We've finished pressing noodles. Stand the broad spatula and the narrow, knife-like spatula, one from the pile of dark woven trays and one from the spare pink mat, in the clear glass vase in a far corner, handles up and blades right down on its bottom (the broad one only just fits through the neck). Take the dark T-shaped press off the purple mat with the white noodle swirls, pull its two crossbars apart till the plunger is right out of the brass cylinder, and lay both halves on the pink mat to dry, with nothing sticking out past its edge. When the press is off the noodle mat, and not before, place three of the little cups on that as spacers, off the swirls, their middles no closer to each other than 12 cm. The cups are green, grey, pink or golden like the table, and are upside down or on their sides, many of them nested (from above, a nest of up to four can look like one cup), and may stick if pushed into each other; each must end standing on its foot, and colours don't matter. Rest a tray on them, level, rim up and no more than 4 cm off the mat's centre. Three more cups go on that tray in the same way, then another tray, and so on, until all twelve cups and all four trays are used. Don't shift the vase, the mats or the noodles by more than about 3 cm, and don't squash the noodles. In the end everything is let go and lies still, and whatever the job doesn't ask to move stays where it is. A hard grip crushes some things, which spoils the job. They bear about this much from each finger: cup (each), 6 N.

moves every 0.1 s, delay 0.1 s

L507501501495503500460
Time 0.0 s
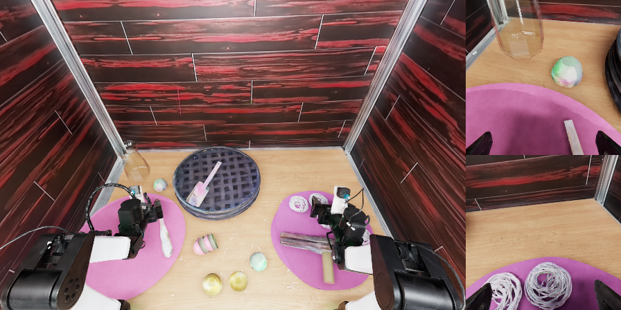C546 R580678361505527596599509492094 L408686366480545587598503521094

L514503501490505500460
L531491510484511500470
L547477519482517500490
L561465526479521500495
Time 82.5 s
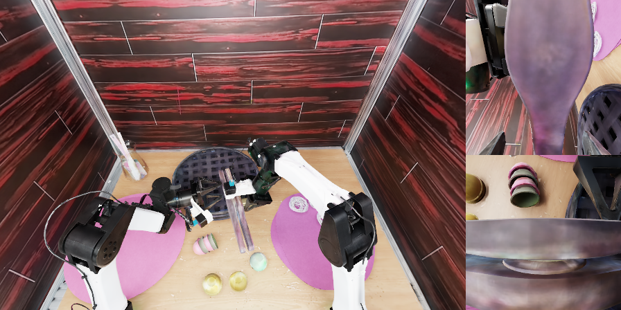C546 R505665346455588489477501597033 L487658360597498523502600499070

L505505505
L502506504
L501506503
L500506502
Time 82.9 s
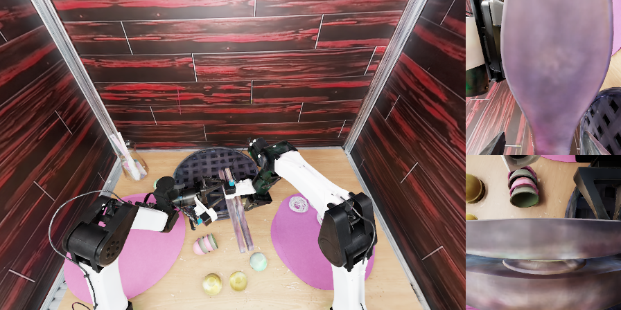C546 R505665347455588489477500597033 L488658361597498525502600499070

L500505502
L500506502
L500505502498500501460
L500503501499500501460
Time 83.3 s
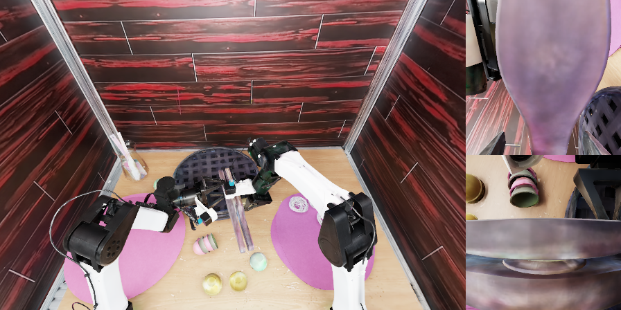C546 R505665347455588489477500597033 L488659361597498525502600498051

L500501500499500500460
L500500500500500500465
L500501500500500500466
L500500500500500500466
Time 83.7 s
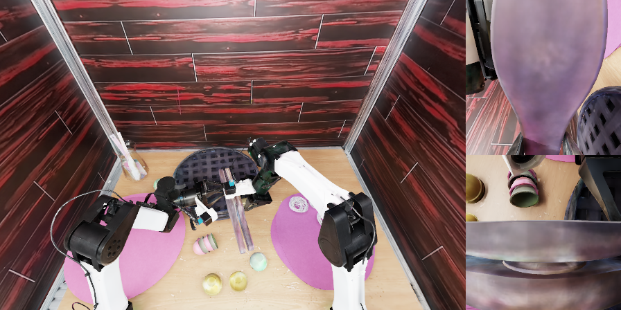C546 R505665347455588489477500597033 L488659361597499525502600498035

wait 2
R502500500 L498500499
R504500500 L497500498500501500490
R509500502500499500490 L492499496
R514500502 L487499494
R519500504 L482499491
R522499504 L477499490
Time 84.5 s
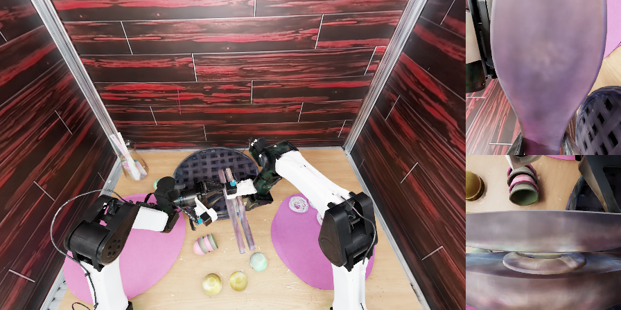C546 R507666347455589489477500597033 L487660361597499526502600496035

R523497504 L475496488502503500490
R523496503 L475495487502503500490
R523496502 L475495486503503500490
R523495501 L476494485503503500490
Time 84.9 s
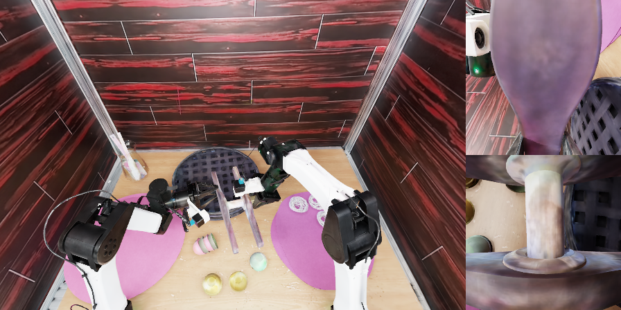C546 R514667350455589490478499597033 L480661360597499526502600495035

R522494500 L477494485503503500490
R522494500 L477493486503503500490
R520494499 L478493487503502500490
R518494499 L480490488504502500490
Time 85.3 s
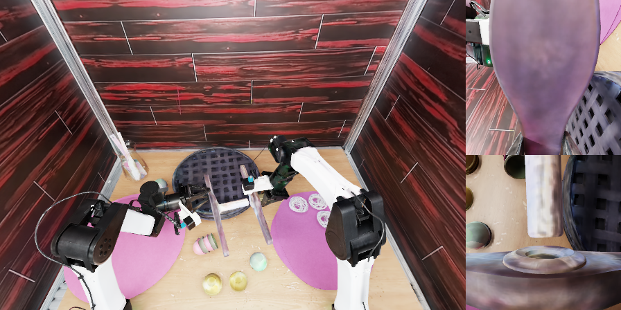C546 R521667352455589491478499598033 L473662359597501526501600492034

R513494498499499501490 L485487489505502500490
R509494497 L488487490506502500490
R505493497 L492488491505502500490
R502494496 L495490491505502500490
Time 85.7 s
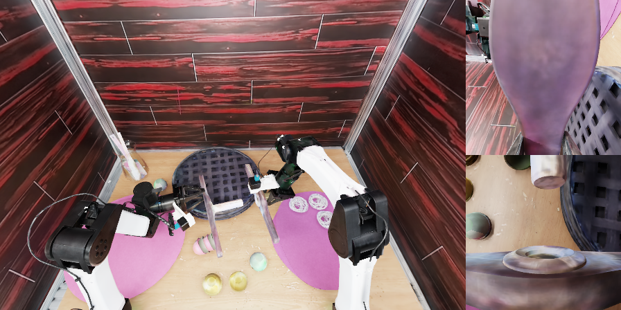C546 R524667353455589491478499598033 L470662358596500526501600493034

R501494496 L496490492505502500490
R501494496 L496490492505501500490
R501493496 L496489492505501500490
R501494497 L496489493504501500490
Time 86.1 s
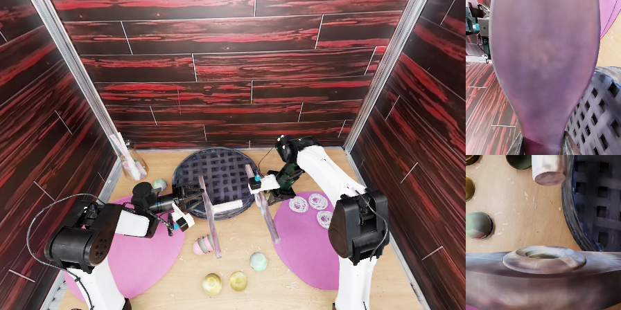C546 R524667352456589490477500597033 L470662357597500526501600494034

R500494499 L497490495504501500490
R499495499 L498495497
R499496500 L499500498
R499498500
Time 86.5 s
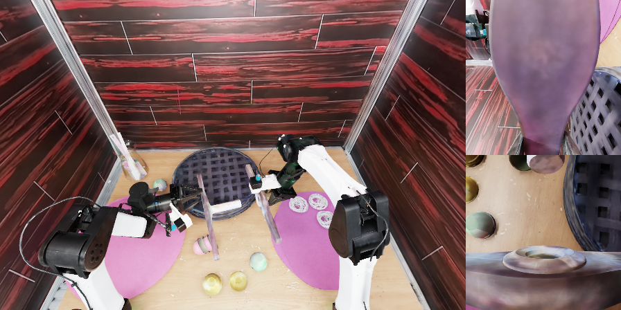C546 R524666352455589489477501597033 L469659356597499525501600497034

R500498500
hold
hold
L497500502496496499490
L495501503492493498490
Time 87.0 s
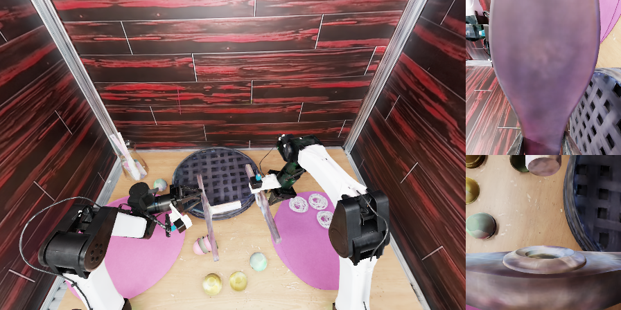C546 R524665352455588489477501597033 L469659356597500525501600497034

L488501501484487497490
L483502502477481497490
L478504500471476496490
L476508500467474496490
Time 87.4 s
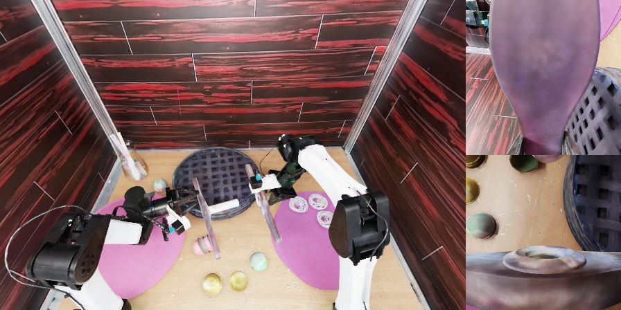C546 R524665352455588489477500597033 L465657353593502537504599485034

L474514499464473496490
L473518499462472496490
L472520497462472497490
L472522496462472497490
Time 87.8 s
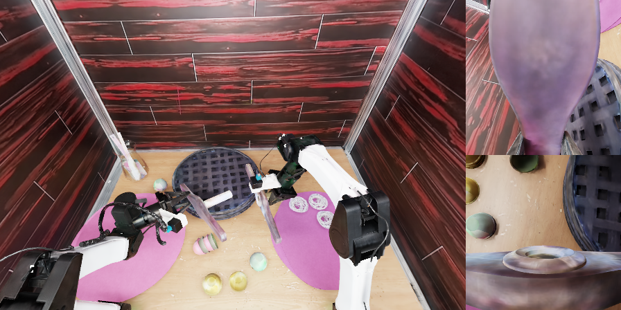C546 R524665352455588489477500597033 L458656351581512557514591461034

L471524494462473497490
L471526493463473498490
L471524492465473499490
L471518492467473499490
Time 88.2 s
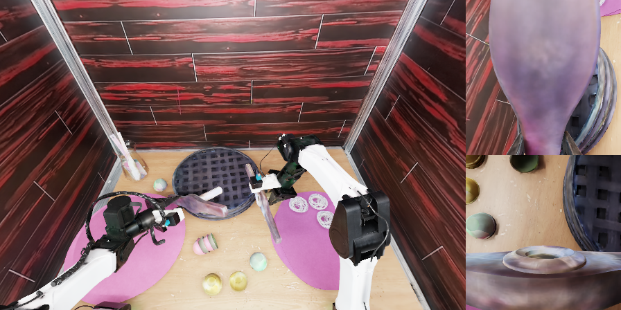C546 R524665352455588489477500597033 L450660348565532569527576440034

L472509492471473500490
L473505492473474501490
L473504490475475502490
L475504489476475503490
